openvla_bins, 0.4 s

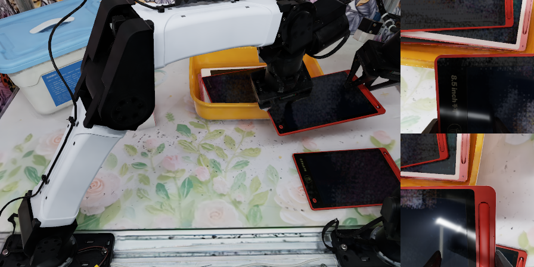R 342 -106 628, -30 47 83, 95 8 30, 51. L 165 -67 624, 16 38 91, 96 -26 -6, 51. Camera 547, -1 -67 -75

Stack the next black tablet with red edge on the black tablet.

149 160 108 128 134 137 138 150 154 109 128 136 132 138
